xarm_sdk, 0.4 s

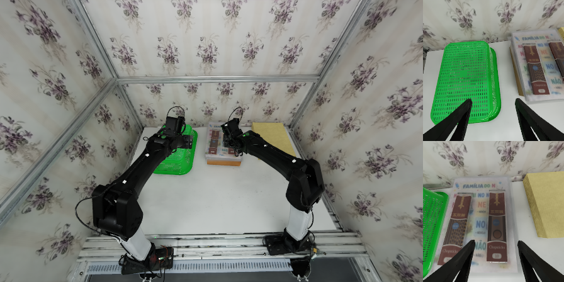R 469 -127 178, 68 -14 -72, -19 -98 0, 69. L 468 139 212, 67 -16 -73, -24 -97 -1, 69. Camera -40 43 786, 65 -6 -76, -10 -99 0
right.set_servo_cartesian([468.5, -127.4, 178.0, 179.8, -44.2, -11.0])
right.set_gripper_position(643)
left.set_servo_cartesian([468.3, 139.0, 211.8, -179.5, -43.3, -14.0])
left.set_gripper_position(645)

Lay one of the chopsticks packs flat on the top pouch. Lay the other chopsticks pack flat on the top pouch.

right.set_servo_cartesian([375.6, -179.8, 197.8, 178.5, -43.1, -10.7])
right.set_gripper_position(652)
left.set_servo_cartesian([468.4, 138.9, 211.9, -179.5, -43.3, -14.0])
left.set_gripper_position(653)
